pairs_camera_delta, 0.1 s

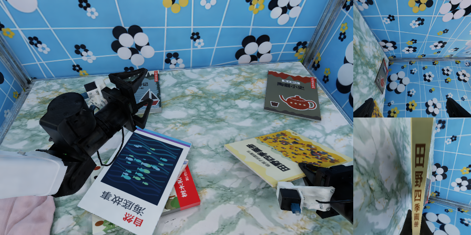R 287 115 478, -20 -33 92, -6 -93 -35, 6. L -74 -67 498, 58 -65 50, -4 -63 -77, 93. Camera 542, -3 -65 -76

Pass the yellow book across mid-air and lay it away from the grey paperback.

R: position x=+0 y=-14 z=-2 rotation rx=+0.8 ry=+3.9 rz=-7.7 grip=-6 | L: position x=-3 y=+30 z=+32 rotation rx=-7.5 ry=-2.5 rz=+1.7 grip=+1
